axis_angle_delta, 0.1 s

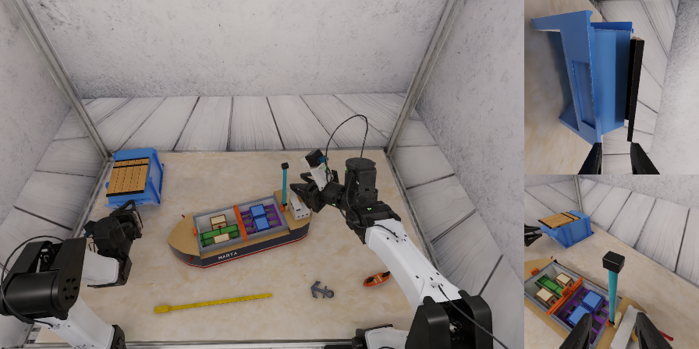R 368 -155 261, 66 67 -35, 72 -69 2, 43. L 405 346 112, 97 11 -19, 19 2 98, 24. Camera -136 -49 865, 66 -1 -75, -2 -100 -1

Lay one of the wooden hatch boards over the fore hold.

right position: 0.0 0.0 0.0
left position: 0.4 0.0 0.9; rotation: 0.23 -0.97 0.00 1.9; gripper: 2.5
